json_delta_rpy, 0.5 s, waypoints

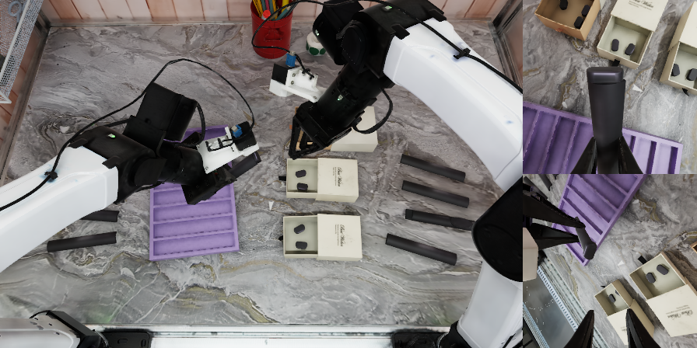R 307 -49 165, -23 47 -85, 61 -61 -50, 31. L 290 77 99, 22 -53 -82, -93 -37 -2, 20. Camera 29 8 693, 40 1 -92, 0 -100 -1

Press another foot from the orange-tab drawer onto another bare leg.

{"right": {"position": {"x": 76.8, "y": -47.1, "z": -66.2}, "rotation": {"roll": -16.2, "pitch": -16.1, "yaw": 36.1}, "grip": 0.35}, "left": {"position": {"x": 81.1, "y": 65.9, "z": -40.0}, "rotation": {"roll": 24.1, "pitch": 10.8, "yaw": -8.5}, "grip": 0.00}}
